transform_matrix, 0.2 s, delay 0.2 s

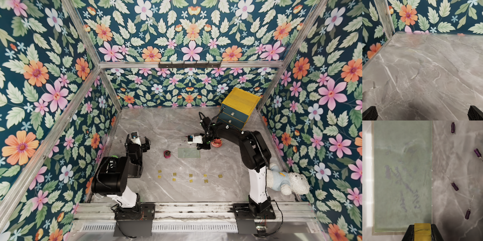R 360 -47 34, -1 41 -91, 100 -1 -1, 17. L 381 340 104, 94 21 -27, 20 -98 -7, 92. Camera -113 62 906, 63 0 -78, 0 -100 -1
right matrix: 0.010 1.000 -0.009 0.360 0.912 -0.006 0.409 -0.047 0.409 -0.013 -0.912 0.034; gripper: 0.017
left matrix: 0.283 0.195 0.939 0.381 -0.008 -0.978 0.206 0.340 0.959 -0.066 -0.275 0.104; gripper: 0.092

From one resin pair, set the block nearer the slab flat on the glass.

right matrix: 0.008 1.000 -0.021 0.359 0.913 0.002 0.408 -0.044 0.408 -0.022 -0.913 0.034; gripper: 0.000
left matrix: 0.283 0.195 0.939 0.381 -0.009 -0.978 0.206 0.340 0.959 -0.066 -0.275 0.104
